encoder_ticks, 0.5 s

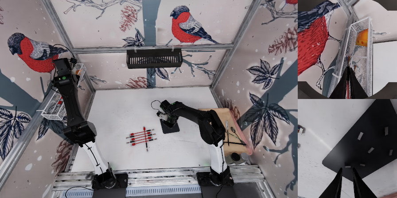R joints 34 123 91 -57 2 -17, 340 -80 30, 2 0 -100, 77 -63 1, 25. L joints 23 122 146 -56 -14 36, 498 562 383, 65 56 -51, 18 -77 -61, 8. Camera -101 73 891, 64 0 -77, -2 -100 -1
2434,3449,3086,1397,2065,1851,25,2313,3435,3712,1411,1885,2457,8

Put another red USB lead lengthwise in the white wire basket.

2434,3449,3086,1397,2065,1850,26,2343,3390,3664,1374,1947,2430,0
